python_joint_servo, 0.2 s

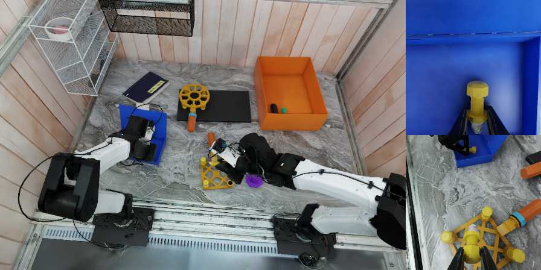R joints 57 68 37 -11 -9 -9, 167 -7 131, 27 70 -66, 93 -36 -1, 19. L joints -7 73 28 -23 1 1, 247 269 19, 37 -6 -93, -16 -99 0, 18. Camera -186 33 894, 52 3 -85, 7 -100 1
right.servo_j([0.988, 1.194, 0.647, -0.187, -0.163, -0.158])
right.gripper.move(0.019)
left.servo_j([-0.125, 1.278, 0.490, -0.405, 0.016, 0.010])
left.gripper.move(0.018)

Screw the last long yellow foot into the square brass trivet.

right.gripper.move(0.006)
left.servo_j([-0.121, 1.259, 0.507, -0.446, 0.021, 0.012])
left.gripper.move(0.013)
